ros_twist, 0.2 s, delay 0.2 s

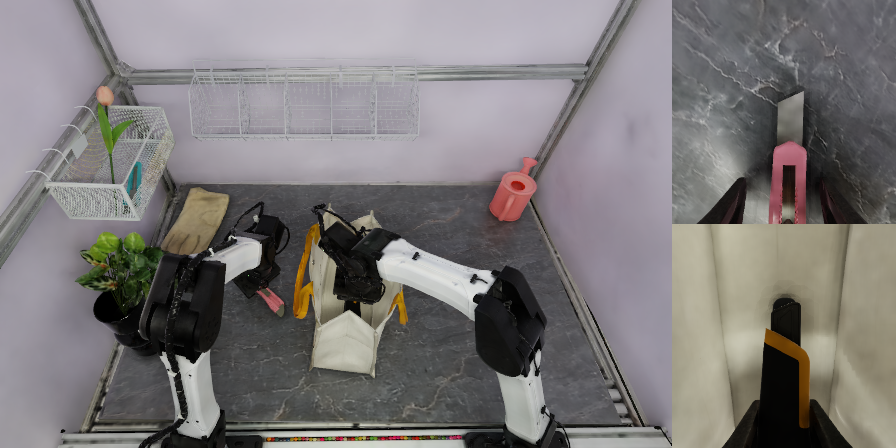R 308 13 88, 20 9 -98, -12 -99 -11, 33. L 386 266 15, 23 28 -93, 73 -68 -2, 53. Camera -115 59 866, 63 -1 -77, -1 -100 0

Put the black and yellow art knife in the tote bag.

right_twist: {linear: {x: 0.000, y: -0.001, z: -0.022}, angular: {x: 0.00, y: 0.00, z: 0.00}}
right_gripper: {position: 0.000}
left_twist: {linear: {x: 0.001, y: -0.002, z: 0.003}, angular: {x: 0.00, y: 0.00, z: 0.00}}
left_gripper: {position: 0.053}
